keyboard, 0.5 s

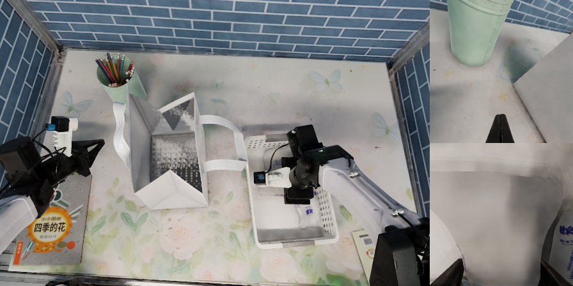R 217 779 159, -5 100 1, 0 -1 100, 76. L -303 693 252, 54 48 70, 84 -37 -39, 0. Camera 796, 1 94 34, 100 -1 0

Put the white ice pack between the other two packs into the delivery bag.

R> x22
